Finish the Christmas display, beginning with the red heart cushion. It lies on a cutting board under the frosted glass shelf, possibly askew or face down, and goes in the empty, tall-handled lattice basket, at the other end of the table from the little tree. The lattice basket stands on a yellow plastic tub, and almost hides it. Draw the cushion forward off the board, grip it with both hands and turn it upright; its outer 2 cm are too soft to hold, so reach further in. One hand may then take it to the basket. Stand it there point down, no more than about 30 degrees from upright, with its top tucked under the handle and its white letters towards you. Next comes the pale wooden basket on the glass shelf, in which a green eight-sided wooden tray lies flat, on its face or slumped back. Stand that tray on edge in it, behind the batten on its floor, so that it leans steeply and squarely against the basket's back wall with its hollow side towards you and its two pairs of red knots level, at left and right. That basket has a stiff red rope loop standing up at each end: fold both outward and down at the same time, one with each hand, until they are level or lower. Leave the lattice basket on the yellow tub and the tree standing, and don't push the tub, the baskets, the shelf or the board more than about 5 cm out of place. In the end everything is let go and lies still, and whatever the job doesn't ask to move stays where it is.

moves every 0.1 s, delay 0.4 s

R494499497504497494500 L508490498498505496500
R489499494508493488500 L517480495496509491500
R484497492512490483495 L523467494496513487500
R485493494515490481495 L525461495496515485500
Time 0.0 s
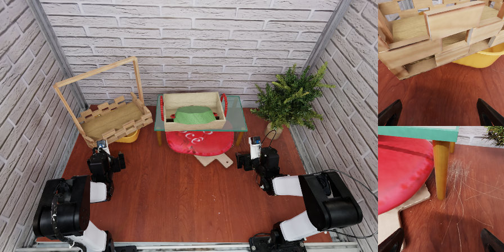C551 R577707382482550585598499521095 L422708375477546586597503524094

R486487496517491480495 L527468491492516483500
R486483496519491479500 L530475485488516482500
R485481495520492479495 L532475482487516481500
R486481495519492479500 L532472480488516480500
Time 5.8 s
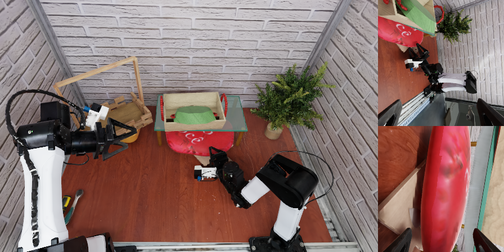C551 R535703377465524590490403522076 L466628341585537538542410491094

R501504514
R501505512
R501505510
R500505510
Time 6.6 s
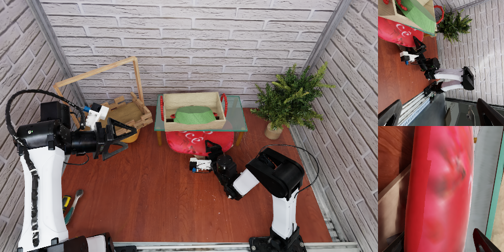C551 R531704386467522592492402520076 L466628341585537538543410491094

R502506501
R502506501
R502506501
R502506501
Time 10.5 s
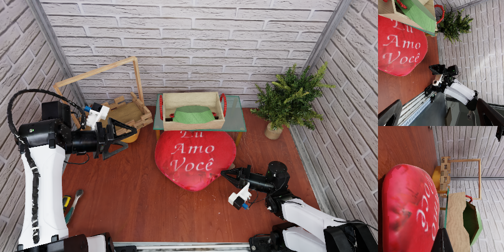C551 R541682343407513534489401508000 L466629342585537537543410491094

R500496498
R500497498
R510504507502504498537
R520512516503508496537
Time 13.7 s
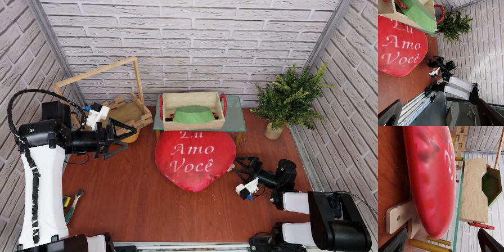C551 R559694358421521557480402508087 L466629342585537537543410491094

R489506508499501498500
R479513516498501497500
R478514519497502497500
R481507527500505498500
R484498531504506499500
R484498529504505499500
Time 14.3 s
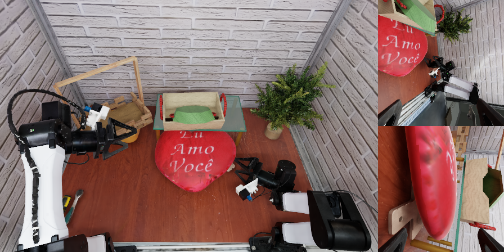C551 R558696358420523556479403510087 L466629342585537537543410491094

R489497524503505500500
R491495521504505500500
R491496519503505500500
R490497518502504501500
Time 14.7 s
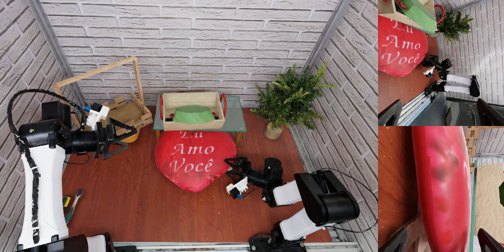C551 R550702361420528553476404514087 L466629342585537537543410491094

R491496517502503501500
R492496516502503501500
R492496515502503501500
R492497514502503501500
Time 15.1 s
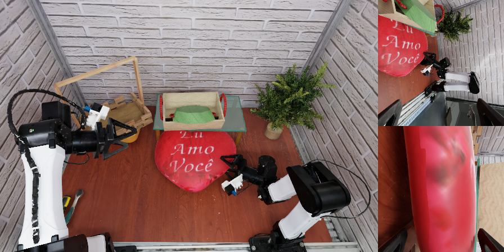C551 R547703365421528555475404513087 L466629342585537537543410491094

R493497513502503501500
R495496511502503501500
R497494510502503501500
R498494509
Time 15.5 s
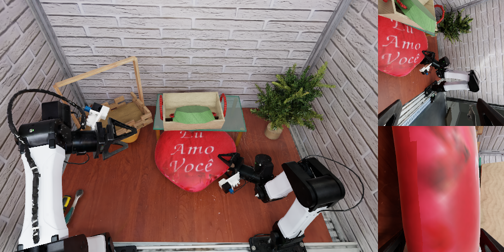C551 R545704367421528555475404513087 L466629342585537537543410491094

R498495509
R497495508
R498496507
R499498504
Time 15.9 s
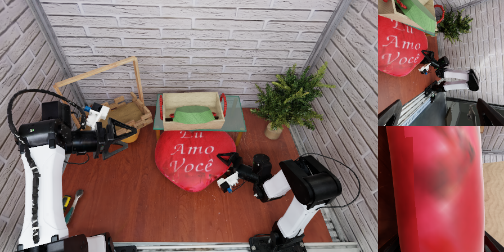C551 R544705368422528556475404513087 L466629342585537537543410491094

R500500502
hold
hold
hold
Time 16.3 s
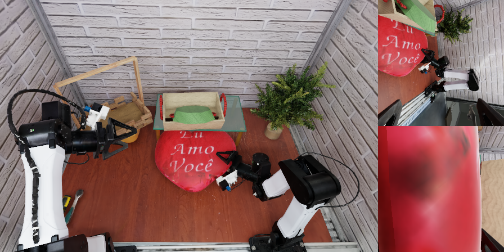C551 R543703370423526558476404512087 L466629342585537537543410491094

hold
R500500500500499500460
R500500500500499500460
R500500499500499500460
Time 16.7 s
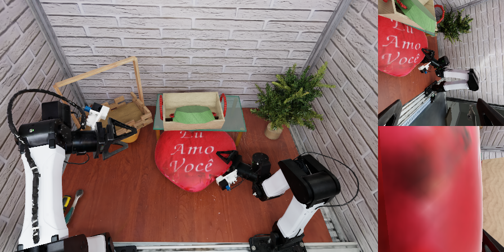C551 R543703370423527558476404513087 L466629342585537537543410491094

R500499499501499500460
R500499499500499500460
R500499499500499500460
R499499499500499500460
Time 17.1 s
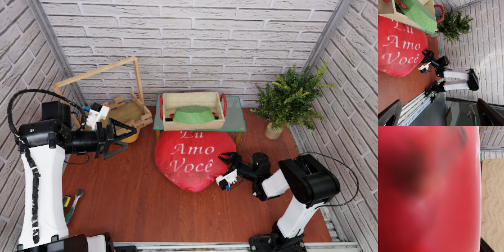C551 R543704370423527558476404513064 L466629342585537537543410491094

R499498496
R500497493
R500495491
R501495488
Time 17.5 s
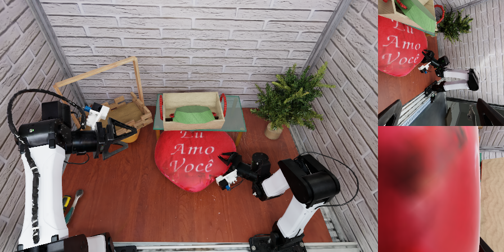C551 R543703370423527558476404513064 L466629342585537537543410491094

R501494486
R500493487
R499493491
R499493495
R499493497
R499493497503500500490
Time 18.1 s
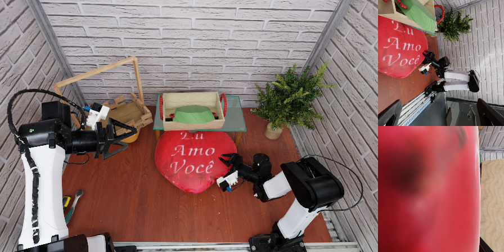C551 R544703368423528557476404514064 L466629342585537537543410491094

R499493497503500500490
R500494498503500501490
R500494500503501501490
R500494502503501501490
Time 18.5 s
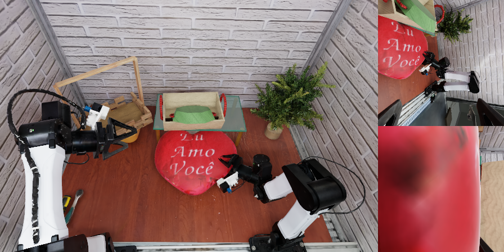C551 R544703367423529557475404515064 L466629342585537537543410491094

R500494502503501501490
R500494503
R500494503
R500494502
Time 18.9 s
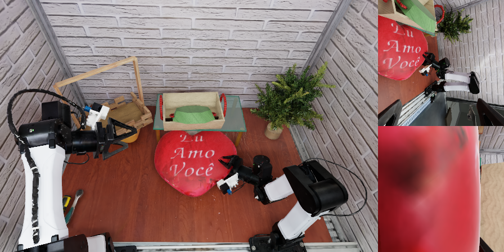C551 R543703366423529556475404515064 L466629342585537537543410491094

R499495502
R499496501
R499497501
hold
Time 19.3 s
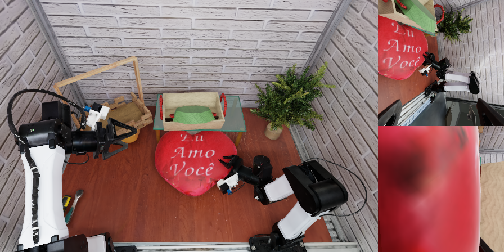C551 R544703366423528557475404514063 L466629342585537537543410491094

hold
hold
R498494485498494502490 L499500499
R497489471497489504490 L499500499500499499500
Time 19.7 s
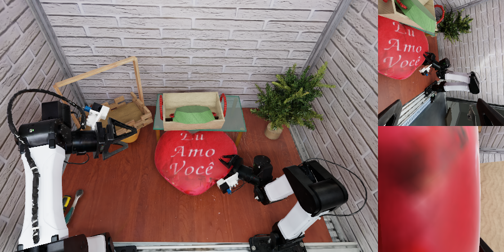C551 R544702366423527558476404513063 L466629342585537537543410491094

R496489463495486505490 L498500498
R494489457493483506490 L498500498
R494486458492482507490 L498500497501499498500
R495485461493484506490 L498500497
R495481465492484507490 L498500496
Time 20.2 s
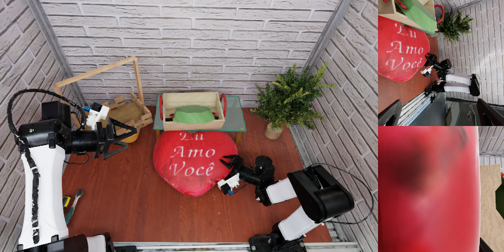C551 R543698363420524555478403510063 L466629342585537537543410491094

R496481469490485507490 L499499496501499497500
R497483474489486506490 L499499495501500497500
R497478482490487506490 L500499495501500497500
R497471490491489505490 L500499495501500496500
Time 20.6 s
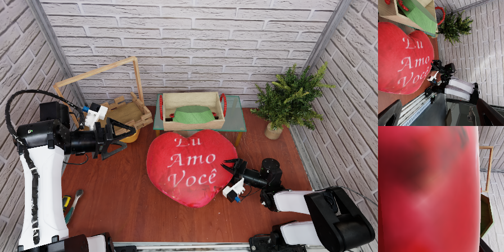C551 R541689352411517543484401505063 L465629342585537539543410491094

R498465496493490505490 L500499495501500496500
R498462502495492505490 L500499495501500496500
R498464505494492504490 L500498496502500496500
R498467508494493503490 L500499496502500496500
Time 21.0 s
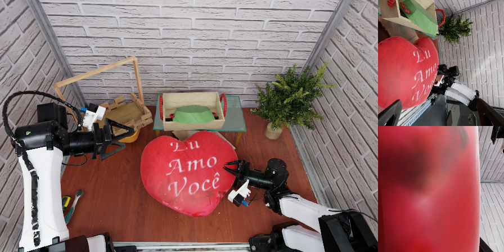C551 R540679345406510531491401505063 L464629342584537540543410491094

R498467514495494502490 L500499496502500496500
R498469519496495502490 L500498496502500497500
R498474522495497501490 L500498497502500497500
R499485518494499500490 L500498497502500497500
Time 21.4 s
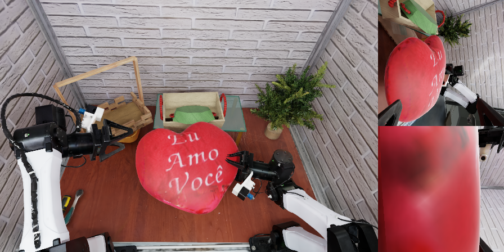C551 R539665345403503523497400501063 L463629341584535541542410492094

R500488518495500500490 L500499497502500497500
R500492519495500500490 L500499497502501497500
R500493522495501499490 L500499497502501497500
R500493521496502499490 L501499497501501497500
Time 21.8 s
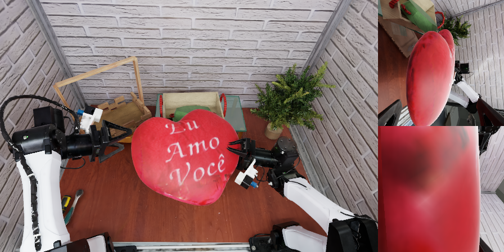C551 R537652349401499517501400496063 L463629340584535543542409492094

R500493519496502499490 L501499497501501496500
R501497517495502499490 L502499497500501496500
R501501517494503499490 L501500497500501496500
R501502517494503499490 L501499497
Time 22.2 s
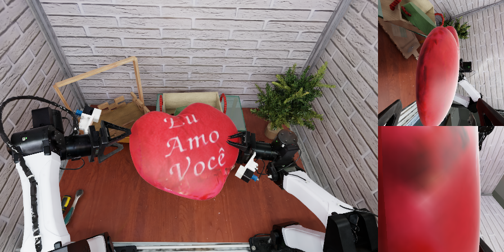C551 R537647352401497514502400494063 L462628340583534544542410491094

R501500518494503499490 L501499497
R501499519494503499490 L501499498
R501501517494503499490
R502505514493503499490
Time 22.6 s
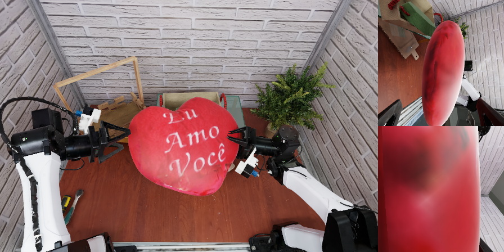C551 R536644353401497514502400491063 L462628340584532543540409491094

R502507513492503499490
R502507513492503499490
R502507513493503499490
R502507512493503499490
